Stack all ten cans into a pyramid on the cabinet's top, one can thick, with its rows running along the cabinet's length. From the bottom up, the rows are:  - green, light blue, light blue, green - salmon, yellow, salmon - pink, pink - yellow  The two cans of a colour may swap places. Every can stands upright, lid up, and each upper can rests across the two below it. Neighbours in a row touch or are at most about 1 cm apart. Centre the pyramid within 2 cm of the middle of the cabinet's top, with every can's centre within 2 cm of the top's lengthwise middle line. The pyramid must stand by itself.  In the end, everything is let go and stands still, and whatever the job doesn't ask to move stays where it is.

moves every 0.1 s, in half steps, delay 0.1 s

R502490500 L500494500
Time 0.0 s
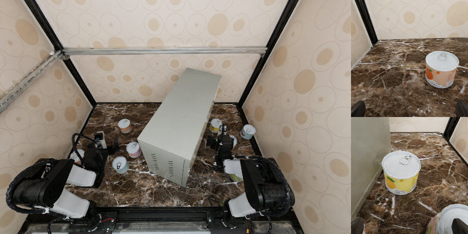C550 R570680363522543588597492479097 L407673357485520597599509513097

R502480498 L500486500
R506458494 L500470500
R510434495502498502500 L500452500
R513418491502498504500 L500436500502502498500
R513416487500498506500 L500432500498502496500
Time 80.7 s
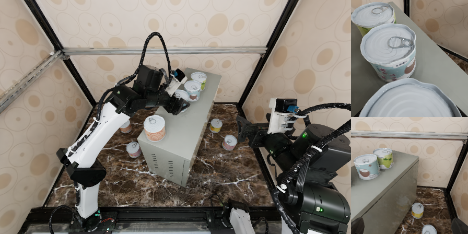C550 R565585321491521597600500509096 L512601360570551550558499419074

R497506514 L537462490511514481490
R499506514 L537460490511514481490
R499506512 L535460490511514481490
R501506512 L531456490511512483490
R501506510 L522460495511508485490
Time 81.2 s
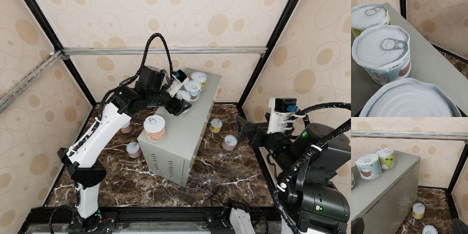C550 R565585322490522597599501510096 L515600358574549547554498416074

R500504506 L514466501511504487490
L506472504509502490490
L500480504506500494490
L496482500
L494486500
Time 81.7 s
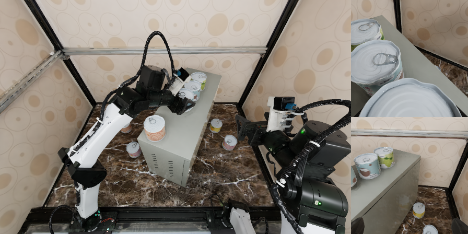C550 R565586323489522597599501511096 L518598358577543546552499415074

L494488500
L494490500
L494490500
L494490500
L494490500
L494490500
L494492500
L494496500
L496498500
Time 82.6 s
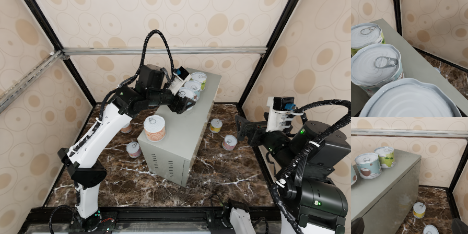C550 R565586323489522597599501511096 L518597358578542547552499415073

L496500500
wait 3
R490500499500498500500 L500504504
R482500499500492500500 L501508510
R474500497500490500500 L505514516
R476500497500490500500 L509522523
R470502496500488500500 L511530525
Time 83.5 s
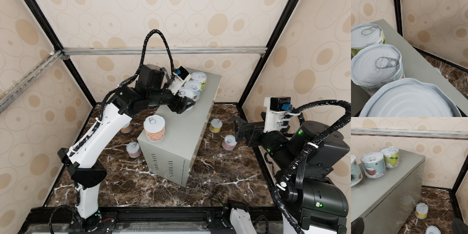C550 R561586322483522596599500517096 L517596359577542547552500415073

R474502497498490500500 L512540527
R474502499498490502500 L515548525
R476502499498492502500 L513548519
R476502499498492502500 L507528510
R476502499498492502500 L506510506
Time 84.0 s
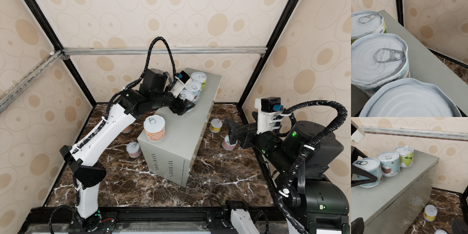C550 R554586321474522594596499527096 L519603362576544547553500415073

R478502499498492502500 L504510502500502496509
R478502499498492502500 L504510504
R476502501496492502500 L504510504500502498520
R474502501496492504500 L504512504498502498519
R474502503496492504500 L502518502496502502515
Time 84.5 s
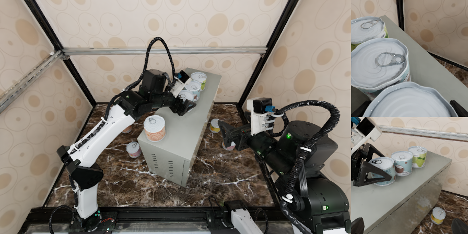C550 R548586320466523591593499536096 L519599362578538549553501415092

R476504503496492502500 L504540502490502505506
R476504505496492502500 L498550500487502509500
R474504504496492502500 L488542493487502511500
R472502506496492502500 L477502489488498505500
R470502506496492502500 L467464482488494499500
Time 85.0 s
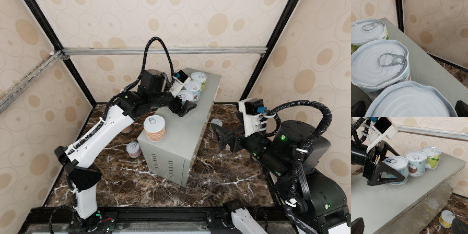C550 R542587319457524587590499544096 L518602362578540548552500415097

R474502506496494502500 L455436483490490493500
R478498507498494502500 L449424489489486487500
R484496507 L448444495487484489500
R482496507500496504500 L436468500484486493500
R480496505498496504500 L426488504484488497500
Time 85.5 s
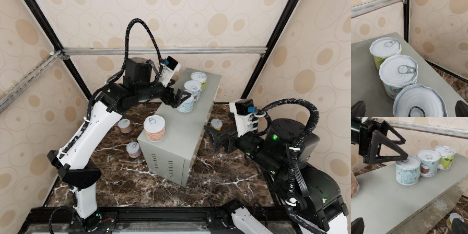C550 R537587318452525584586499550096 L509586362578533554558495419097

R478498505498496504500 L413494507484488499500
R476500507498496502500 L409504507486492501500
R478498507498496502500 L414518505486494503500
R480498507498496502500 L418532503486498507500
R486498507 L452532501488500505500
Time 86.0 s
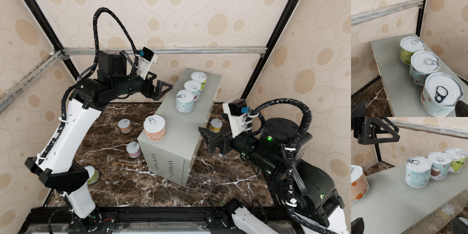C550 R532588318447526581584499555096 L489582365573533559565492425097

R484496505498498502500 L454542499489502509500
R482496503498496504500 L448554497489502511500
R478496503498496504500 L436560496489502511500
R484494505 L450540499494500508500
R484494505500498504500 L458538494498502508500
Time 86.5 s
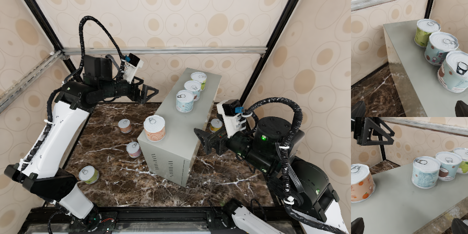C550 R528588317443527578581499559096 L475590366569540560568490428097

R482494505500498502500 L463548490497502510500
R478494503500496502500 L451568489495502512500
R482496505 L462550496495500510500
R484496507498498504500 L466552494498500508500
R484494505500498504500 L471560490497500510500
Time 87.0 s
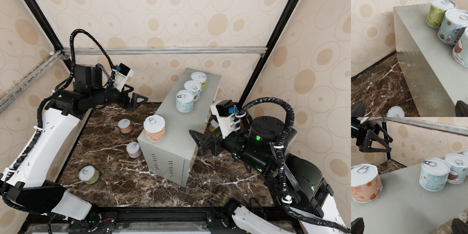C550 R525588317441527576579499562096 L466597364566544561570493429097

R478494501500496504500 L461580484493498512500
R482494501 L470556492496498508500
R482496503498498502500 L472556492498498508500
R480498505 L475564489498500508500
R476496505498498502500 L467584482493498510500
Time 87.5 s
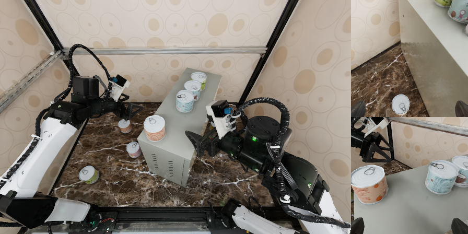C550 R521589316438527573576499565096 L459610360563549561572495430097

R484494505 L477562489494498508500
R488490505500500504500 L481560487496498508500
R484488501500498504500 L479566487496498508500
R478488499500496504500 L471586478491496512500
R484490501 L477566489493496510500
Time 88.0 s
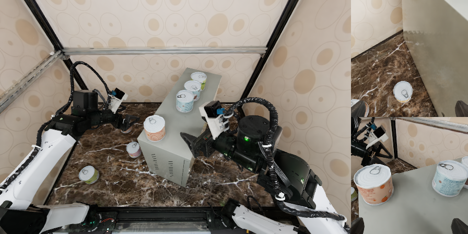C550 R517590315435529571573498568096 L453623356559553561573496432097

R484488503500498506500 L479566489493496510500
R484484501500498506500 L475572487493494510500
R478486499500496506500 L469590478491492510500
R482486499 L475570487491494510500
R484484501 L477568489493494510500
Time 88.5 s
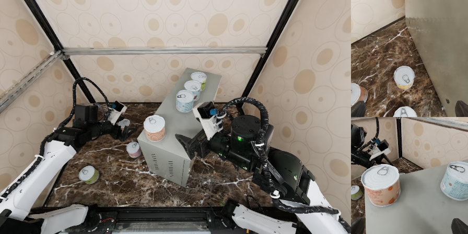C550 R513590315433530568571499571096 L449636351556557560575497434097

R484482499502500506500 L475570489493492510500
R480482499502498506500 L469592476489492509500
R486482501502500506500 L475572483489494509500
R486482501502500506500 L477570485491494510500
R484482499502498506500 L475572483493494510500
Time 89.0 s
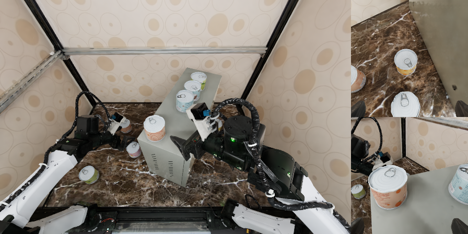C550 R509591314431530566569499572096 L445646347552560561577498436097

R478482499500498506500 L469592474489492509500
R484482501 L475574481490492507500
R484482499500500506500 L477570483492492508500
R484480499502500506500 L475572481494492508500
R482480497502498506500 L469586474489492509500
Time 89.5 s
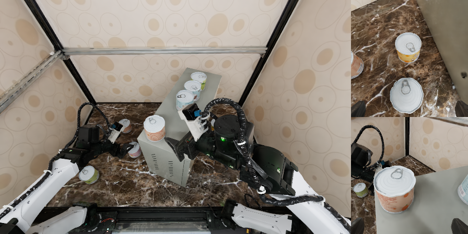C550 R504592313430532563567498575096 L441659342548563561580499439097

R488478499502500508500 L475572481490494507500
R488478501502500508500 L479562485490494507500
R486478501502500506500 L483554485492494508500
R484480499500498506500 L481556481492494508500
R486482501 L481554481490496507500
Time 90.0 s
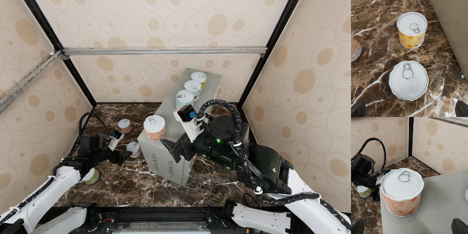C550 R501592313428532562565498576096 L437669338544566561581499442097

R490480501500500506500 L483548485492496506500
R490478499502500508500 L487542487492496506500
R488478497502500508500 L489540487490496505500
R486480499502500506500 L489538487490496505500
R486484501500500506500 L489538487490496505500
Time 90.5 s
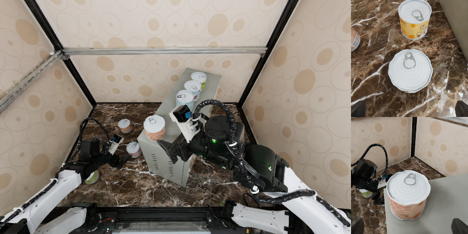C550 R499592312427532560563498578096 L436674337542566562582500443097

R486484501 L489540483490496505500
R490482501500500506500 L489538485490498505500
R496478502502500506500 L491530487490498503500
R500478504502502508500 L493526490490498503500
R500478502502502508500 L495526490490498503500
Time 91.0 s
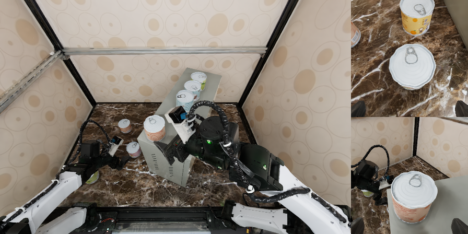C550 R497593312426533559562498578096 L434676336541567562583501444097

R500478502502502506500 L497526488488498503500
R500480502500502506500 L497526488488498503500
R500482502 L497526488488498503500
R500492502 L497526488488500503500
L497524488488500501500
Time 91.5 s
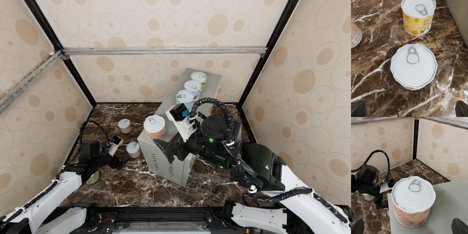C550 R497590312426530560563500578096 L434677336540567562583501445097

L499520488490500501500
L498512492494500502500
L500506496
hold
hold
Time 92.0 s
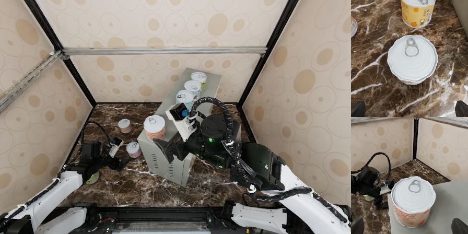C550 R497590312426530560563500578096 L434679335540570559584499445097

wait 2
R493508510 L509506511
R483516519 L517514523
R468532532 L532526542
R453550543 L541526558506498498500
R443562549 L546522575510496497500
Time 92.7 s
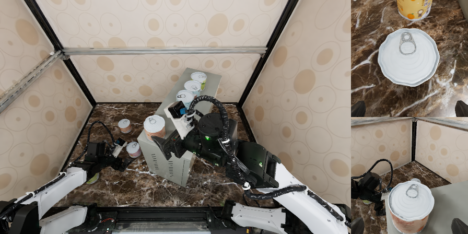C550 R494592316427530562565500576096 L437687336539575553582497443097

R439560547500494498500 L545512587516494495500
R444548539502492500500 L543498593520494493500
R450538531504492502500 L541484594522494493500
R463524522504492502491 L533474582522494493491
R471520514504494502491 L526472568520496493491
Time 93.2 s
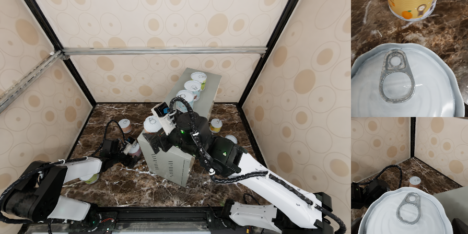C550 R484602325427531561565501576093 L444696346538576553582498443093

R482514505504494500494 L519472547516496493494
R490514501502494500500 L514474537514496493500
R492516498500494498500 L512472531512498495500
R494518498500494496500 L512474527510498495500
R494520498500494496470 L511476525508498494470
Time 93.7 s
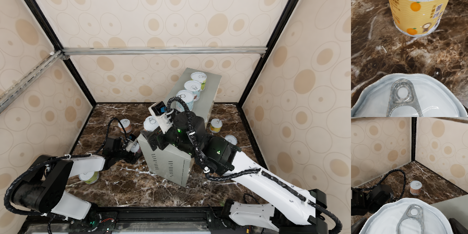C550 R483601326426528562564501576088 L445695349538574556583499444088

R496520498498494494470 L511476525508498494470
R496518498498496496485 L511478523508500494485
R498518498498498494485 L509480519508500496485
R498518498498498494485 L509480517508500496485
R500518498498498494490 L507480514508500496490
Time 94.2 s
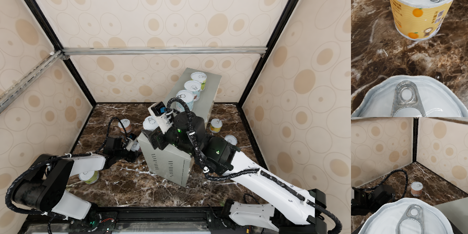C550 R482602326425527560563501578073 L446695350539573556583498445074

R500518498496500494490 L505482514508500498490
R502518498496500494490 L503486512508500498490
R502518498496500494490 L502490508
R506502504496502494490 L505478514
R510486509496502494490 L509468523
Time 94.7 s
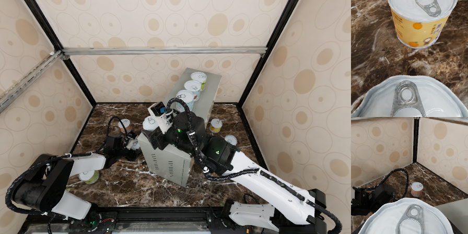C550 R482602326425527560563501578073 L446693352539571559584499445074

R515464517496504494490 L509448519
R521442523498506496490 L506440506
R521442519500508500490 L493456478494500502490
R516444509504506506490 L486474459492500502490
R510444501507504510490 L486494461490500503490
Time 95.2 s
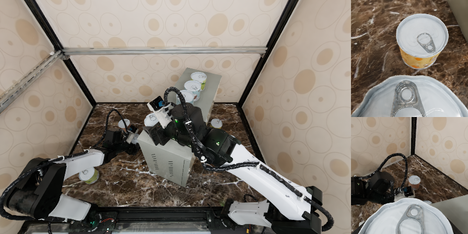C550 R483601329428537559564500577074 L448681356540567562583501445074

R508444500509504513490 L488510467490500503490
R508444502509504515490 L490520471488500503490
R508444502509504515490 L491518475490500503490
R512436509509504515490 L491516477492500504490
R515430517511506515490 L491514479492500502490
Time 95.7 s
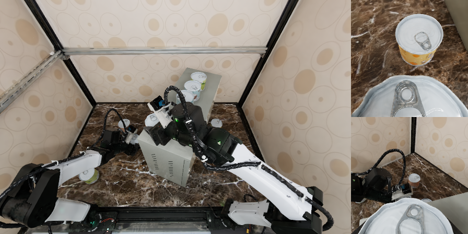C550 R484601328429538559564500577074 L447681354540569561583500445074

R522422531511510515490 L493500482494500502490
R526424540509512513490 L495486484
R527430546508512508490 L501458490
R529434546506510508490 L502436494
R528442540506508508490 L506412500500502500490
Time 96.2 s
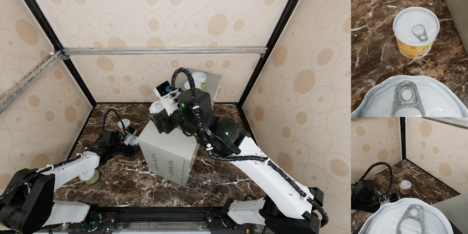C550 R490590337434534567571500571074 L446678351539571558583499445074

R524448533506506506490 L510396505
R519454525506504506490 L510404501
R515456525506504506490 L511414491496504502490
R517458525508504508490 L509420484494504502490
R518456529508504508490 L509416484494502502490
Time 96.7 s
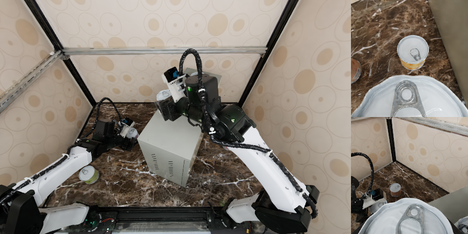C550 R495585344439535571576500565074 L448659352540570559583500444074

R511460519508502508490 L507436488
R511458521510502509490 L507432488
R513460521510502509490 L505428486
R516456529510504509490 L507412486496502502490
R513460523510504509490 L506426492
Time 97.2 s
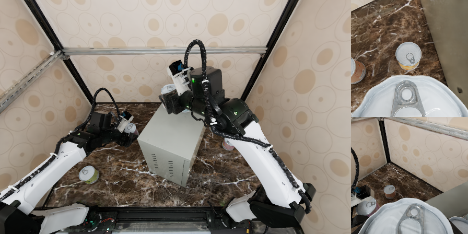C550 R499583349442535574579500562074 L450646350541571558582500443074

R513460523510502509490 L507428488
R515464523508502508490 L507434482
R518460531510504509490 L509418480
R513462523510504509490 L507436490
R511466523510502507490 L506442492498500500490
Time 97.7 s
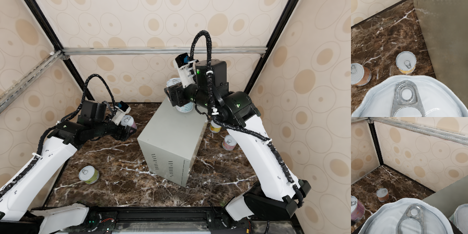C550 R504581355446535577582500557074 L451628348542568560581501441074

R513466525510504507490 L507452488492502502490
R518464533510506509490 L511434485492502502490
R515466525510504509490 L510446493
R515468525510504507490 L511446489
R514468527510502507490 L511452485494502502490
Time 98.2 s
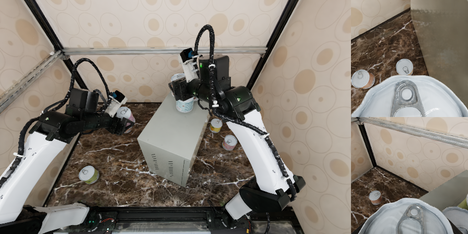C550 R507580360450535579585500553074 L452615345544568560580501441074

R518466533510504509490 L517438485494502502490
R522470539510506509490 L523426481498504500490
R522472539510506507490 L525428477496504500490
R518472535510504507490 L523446479494504502490
R518472535512504507490 L536462474492506502490
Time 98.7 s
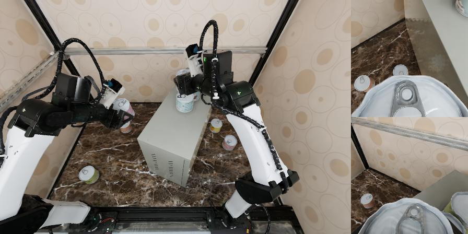C550 R513580368455535582588500548074 L457597341547565560578501437074

R520472535512504507490 L548472471492506504490
R518472535512504507490 L556476469492508504490
R518470537512504507490 L562488469492508504490
R518474535512504507490 L566504472492506506490
R518476535512504507490 L570518472492506508490
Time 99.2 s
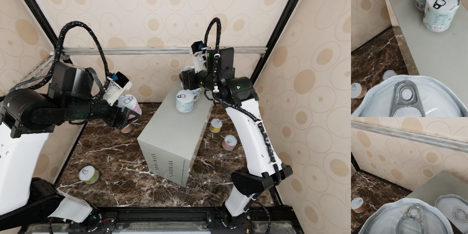C550 R518581376460536584591500542074 L469590332553565554572500430074

R511474525512502507490 L551518487494502506490
R509470525514502507490 L542518496496498506490
R509468525514502507490 L538516500496498506490
R510466527516502507490 L544516499
R512468527516502507490 L544516501498502504490
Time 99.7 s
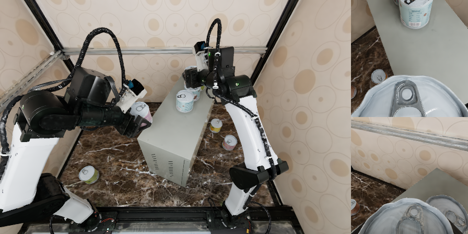C550 R522583380464537586592501539074 L478592327554568549567499426074

R507468522514500507490 L534516504
R503466520516500507490 L530514508
R503464520516500507490 L527514510500498504490
R503466518516500507490 L529516510
R505466522516500507490 L531518512498500504490
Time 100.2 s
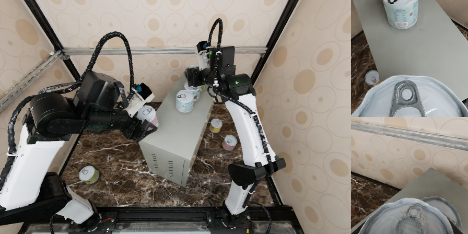C550 R524585383466538586593501536074 L482594324554570547566499425074

R505466522516500507490 L531516512
R503464520518500507490 L529514512
R499460514518498507490 L523508511
R497458510518498507490 L517504513
R495458510518498507490 L515504515
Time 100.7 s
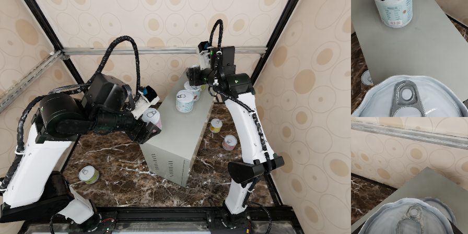C550 R526586385468539586594501535074 L485595323554571546565499424074

R493458510518498507490 L515504517
R493458510518498507490 L515504517
R495458510518498507490 L513502515
R496460508518498507490 L510498509
R496464506516498505490 L506494504
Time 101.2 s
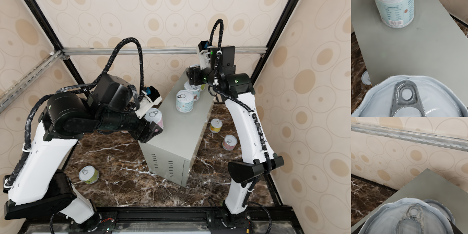C550 R525584386467536587594501535074 L486597325552572546566500425074

R498472504512498505490 L502490502
R500484500506498502490 L500492500
R500492498 L500496500
R500496498
hold
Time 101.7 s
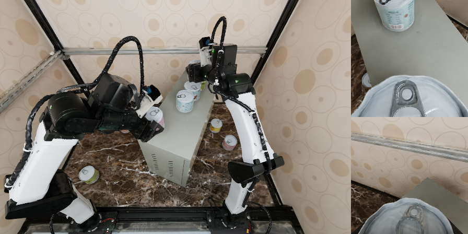C550 R525581387465531589593501536074 L487596326553570547566500425074

hold
R500506500
R500510500
R500510500
R500510500
R500508500
R500510500
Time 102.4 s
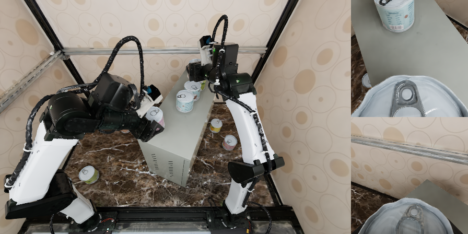C550 R525579387465530589593501536074 L487596326553571547566500425074

R500508500
R500508500 L498498498
R500508500 L496496498
R500506500 L498496498
R500506502 L498496498
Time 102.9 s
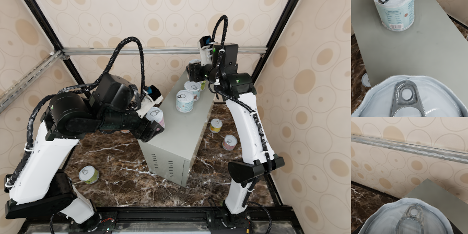C550 R525580387465530589593501536074 L487596326553571547566500425074

R500504502 L498496498
L498496498
L498496498
R500506502 L494502498
R498508504 L492506498
R498514504 L490516495
R498512504 L494522500
R498506500 L498530504
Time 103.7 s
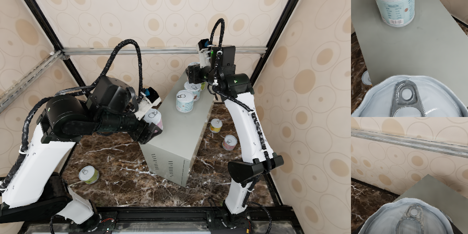C550 R524586388465535587593501536074 L484598324552572546566500425074

R500492494510502503490 L504532508
R503500488506502500490 L505530510
R503506488 L507526510
R505508488 L507518510
R507512488 L507514510
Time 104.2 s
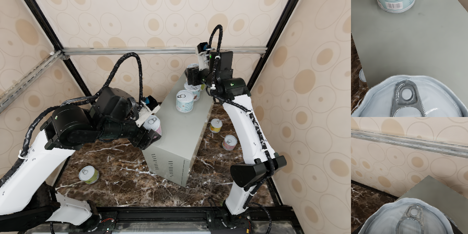C550 R524586389465530589593501537074 L484605323552572546566500425074

R507512490498502500509 L505508510504502496509
R505512490 L506504508
R505512490496502498519 L506504508502502498519
R505514490494502498519 L506504506502502500519
R505512488494502498516 L502510504498500502515
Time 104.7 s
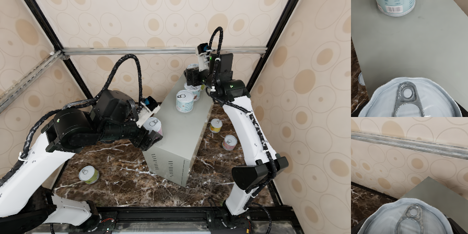C550 R524586389465529589593501537091 L485603324555567549566500425092

R505510488494502498506 L498524502496500508505
R509506476 L488524495493502510500
R514500469 L481522487493502510500
R519496453 L459514474496504506500
R523492443 L438510460498506504500
